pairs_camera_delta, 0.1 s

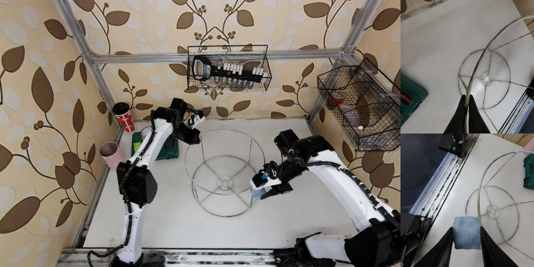R 206 196 689, -56 66 51, -38 -75 55, 43. L -13 34 886, 53 40 75, 70 28 -65, 4. Camera 879, -4 -66 -75

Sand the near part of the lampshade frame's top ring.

R: position x=+1 y=-13 z=-17 rotation rx=+0.5 ry=-0.1 rz=+0.6 grip=-43 | L: position x=-5 y=-5 z=-2 rotation rx=+1.5 ry=-0.6 rz=-0.5 grip=-4
